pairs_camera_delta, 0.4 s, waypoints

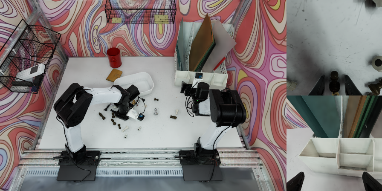R 285 -74 987, -6 -61 79, 99 3 10, 90. L -102 127 958, 2 56 83, -39 77 -51, 33. Camera 879, -1 -56 -83

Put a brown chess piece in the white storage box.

L: position x=+1 y=-1 z=+1 rotation rx=+0.2 ry=+0.0 rz=-0.3 grip=-2
